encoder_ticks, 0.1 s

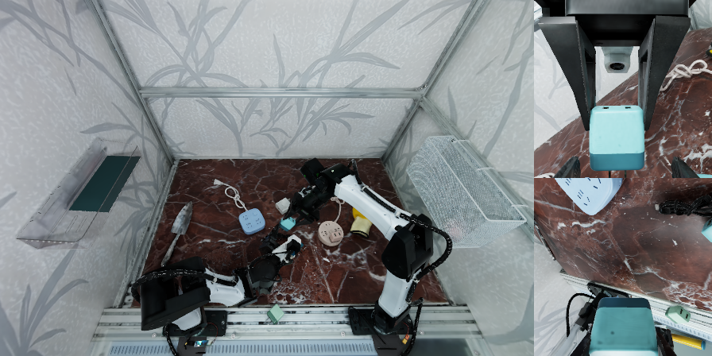R joints 31 110 101 -73 -39 51, 280 -11 184, -22 59 -78, -35 -79 -50, 40. L joints -68 89 22 65 -45 28, 240 11 166, 91 -40 -5, -37 -79 -49, 60. Camera -80 77 864, 63 -1 -78, -1 -100 1
2405,3295,3196,1223,1603,2629,40,1275,3064,2301,2791,1540,2361,60

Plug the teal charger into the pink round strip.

2405,3295,3196,1223,1603,2629,27,1287,2901,2250,2611,1525,2307,62
